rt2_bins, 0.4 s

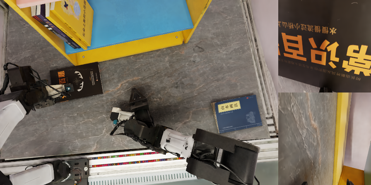R 269 0 45, 91 19 -37, 37 6 93, 45. L 317 352 27, 31 8 -95, -94 -12 -32, 0. Camera 142 -7 756, 18 -1 -98, -9 -100 0

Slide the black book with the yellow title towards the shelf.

0 128 128 128 128 128 128 131 132 95 127 128 128 127 255
